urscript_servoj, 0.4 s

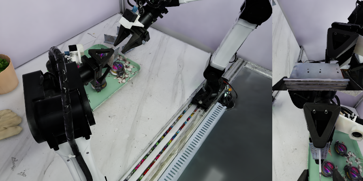R joints 17 79 64 -36 -51 -63, 278 -72 231, 14 85 -50, 96 1 28, 33. L joints -27 107 46 63 67 -75, 288 -23 199, -8 -100 4, -28 6 96, 75. Camera -127 331 648, 43 -51 -75, -76 -65 1
servoj([0.2920, 1.3858, 1.1180, -0.6264, -0.8847, -1.1003]) # right
rq_move(163) # right
servoj([-0.4767, 1.8675, 0.8010, 1.0975, 1.1619, -1.3126]) # left
rq_move(48) # left

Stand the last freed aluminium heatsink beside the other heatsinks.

servoj([0.3314, 1.4059, 1.0729, -0.5326, -0.8197, -1.0341]) # right
rq_move(166) # right
rq_move(160) # left
